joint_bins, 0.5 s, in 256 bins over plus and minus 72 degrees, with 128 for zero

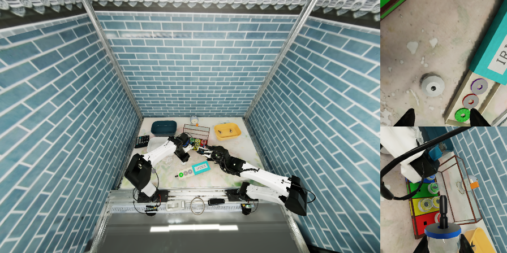R joints 52 64 41 -5 19 -41, 264 -57 202, 76 46 -46, 63 -36 69, 31. L joints -36 94 68 -56 11 11, 236 94 96, 0 -24 -97, -74 -66 16, 57. Camera -107 61 891, 63 -1 -77, -1 -100 1

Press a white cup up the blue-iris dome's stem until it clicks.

128 128 128 128 128 128 53 122 134 130 125 118 120 158
